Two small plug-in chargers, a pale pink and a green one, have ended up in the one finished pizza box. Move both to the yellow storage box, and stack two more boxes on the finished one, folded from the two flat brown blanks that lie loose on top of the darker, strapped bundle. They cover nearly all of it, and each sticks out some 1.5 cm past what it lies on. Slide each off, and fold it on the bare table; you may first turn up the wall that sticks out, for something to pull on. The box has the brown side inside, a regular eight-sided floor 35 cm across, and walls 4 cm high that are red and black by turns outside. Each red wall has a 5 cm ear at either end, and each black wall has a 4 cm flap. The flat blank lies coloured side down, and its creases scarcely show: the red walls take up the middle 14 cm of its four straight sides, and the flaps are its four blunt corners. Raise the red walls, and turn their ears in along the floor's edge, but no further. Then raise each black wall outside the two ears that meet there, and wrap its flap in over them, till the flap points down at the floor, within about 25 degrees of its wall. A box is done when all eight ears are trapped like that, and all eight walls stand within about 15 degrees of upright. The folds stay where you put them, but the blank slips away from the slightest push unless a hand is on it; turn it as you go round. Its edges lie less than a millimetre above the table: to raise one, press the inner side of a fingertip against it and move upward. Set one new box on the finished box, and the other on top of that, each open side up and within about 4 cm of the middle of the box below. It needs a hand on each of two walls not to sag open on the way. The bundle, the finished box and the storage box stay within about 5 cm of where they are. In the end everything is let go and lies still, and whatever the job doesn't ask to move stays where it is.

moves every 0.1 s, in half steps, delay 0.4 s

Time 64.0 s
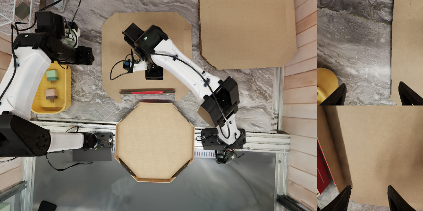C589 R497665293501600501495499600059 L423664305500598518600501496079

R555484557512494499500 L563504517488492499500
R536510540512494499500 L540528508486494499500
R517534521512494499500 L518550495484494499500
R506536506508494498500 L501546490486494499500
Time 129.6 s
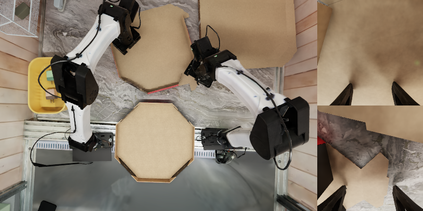C589 R543680289507600498588493453075 L467682323497600501570502571059

R499510484494498502500 L506528496
R499506486494498502500 L506528496
R499504488 L506528496
R499504490 L506528496
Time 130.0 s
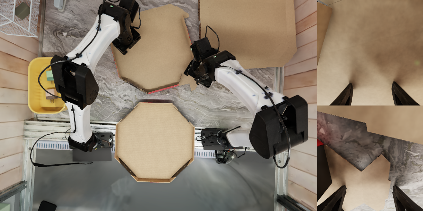C589 R543681289506600498588494453075 L467682323497600501570502571059

R501504490 L506528496
R501504490 L506528496
R501504490 L506528496
R501504490 L506528496
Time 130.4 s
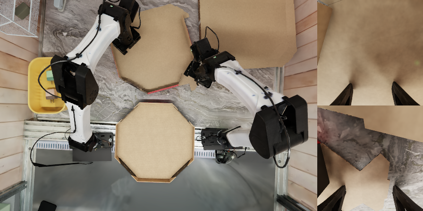C589 R543681289506600498589493454075 L467682323497600501570502571059

R501504490 L506528496
R501504490 L506528496
R501504490 L506528496
R501504490 L506528496
R496506492496498498495 L510528495
R492508496496498498495 L512530495
R490508499496498496492 L510530495
R490508501496500498494 L510530495
R488508503496500498491 L510530495
R488508501496500498494 L510530495
R488508501496500496491 L510530495
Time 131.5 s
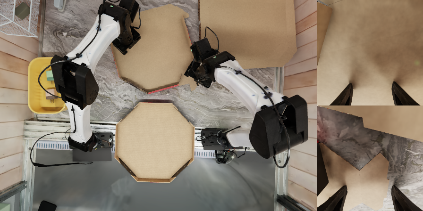C589 R543681288507600497589493454069 L467682323497600501570502571059

R486508503498500496493 L510530495
R488508503498500496491 L510530495
R490508501498500498494 L510530495
R490508501496500494494 L512530495
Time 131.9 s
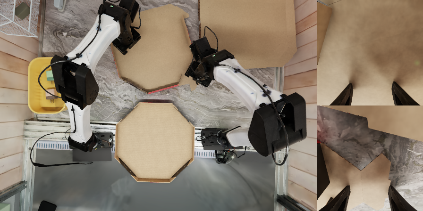C589 R543681289508600496589491455059 L467682323497600501570502571059

R488508503493500490500 L512530495
R486504505489500481500 L510530495
R486500503484500471500 L510530495
R488500503482500465500 L510530495
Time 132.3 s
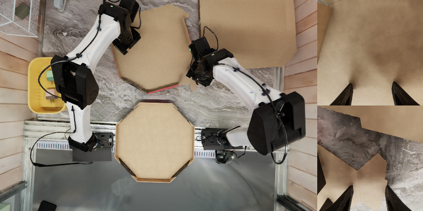C589 R543681288510599494588488455051 L467682323497600501570502571059

R490500501480500463500 L510530495
R490504503493502486500 L510530495
R488510503506502508500 L510530495
R490516501520502529517 L510530495
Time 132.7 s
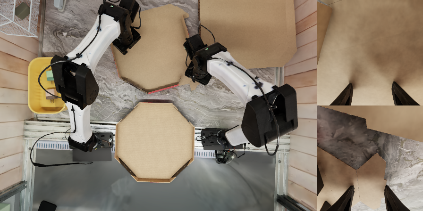C589 R543680289524596485586472457049 L467682323497600501570502571059

R490520503524502541517 L510528495
R484518505522500543509 L510530495
R473514511518498541500 L510530495
R469510516513496527485 L512530495
